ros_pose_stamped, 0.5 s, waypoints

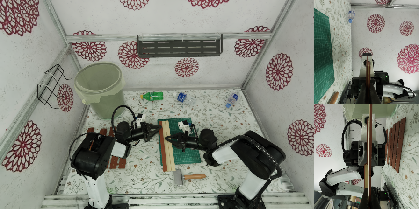R 269 1 164, 26 97 -2, -1 -2 -100, 2. L 335 41 164, 25 -97 0, 1 0 100, 4. Camera -104 68 878, 64 -3 -77, -7 -100 -2
right_pose: {position: {x: 0.2689, y: 0.0014, z: 0.1644}, orientation: {x: -0.707, y: 0.096, z: -0.088, w: 0.695}}
right_gripper: {position: 0.0020}
left_pose: {position: {x: 0.3346, y: 0.0406, z: 0.1644}, orientation: {x: 0.701, y: 0.092, z: 0.086, w: 0.702}}
left_gripper: {position: 0.0042}

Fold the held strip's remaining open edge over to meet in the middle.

right_pose: {position: {x: 0.2692, y: 0.0013, z: 0.1689}, orientation: {x: -0.701, y: 0.091, z: -0.092, w: 0.701}}
right_gripper: {position: 0.0000}
left_pose: {position: {x: 0.3363, y: 0.0423, z: 0.1725}, orientation: {x: 0.700, y: 0.087, z: 0.092, w: 0.703}}
left_gripper: {position: 0.0000}
